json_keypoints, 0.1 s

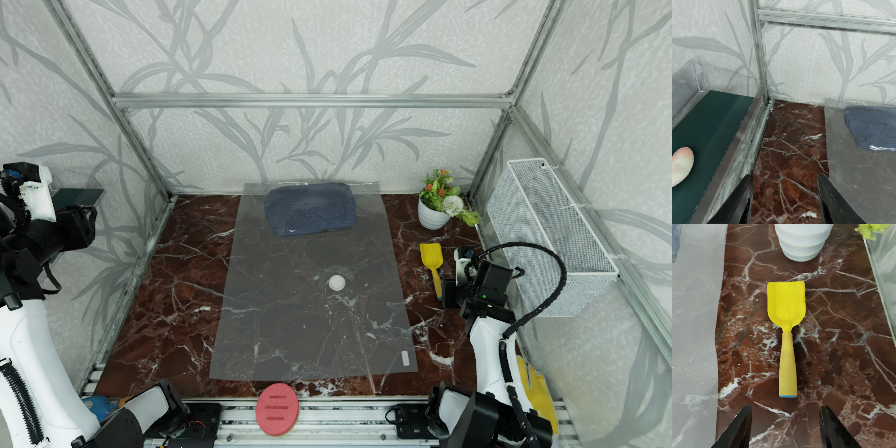R 293 -373 131, 71 1 -71, 0 -100 -1, 49. L 268 408 440, 88 17 -44, 19 -98 1, 45. Camera -121 -71 885, 63 1 -77, 0 -100 0
{"right": {"points": [207.6, -373.4, 215.6, 292.7, -338.4, 131.2, 292.7, -406.9, 130.6]}, "left": {"points": [162.2, 388.1, 492.5, 274.2, 376.2, 439.9, 261.7, 440.0, 439.1]}}

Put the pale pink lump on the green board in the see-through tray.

{"right": {"points": [207.6, -373.3, 215.6, 292.7, -337.8, 131.3, 292.7, -407.5, 130.7]}, "left": {"points": [160.9, 388.4, 496.5, 275.0, 379.0, 447.9, 261.2, 443.0, 447.2]}}
